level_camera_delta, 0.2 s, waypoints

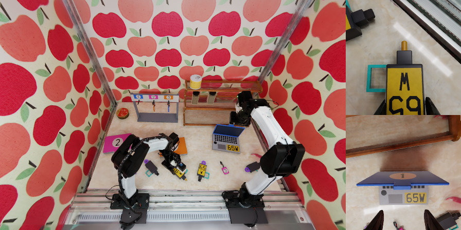R 373 683 506, 5 95 30, 98 0 -19, 52. L 19 861 291, 38 83 -41, -70 -3 -71, 44. Camera 889, 0 77 64, 100 0 0

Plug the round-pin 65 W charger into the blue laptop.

R500500499500500500499 L500497497499500496456
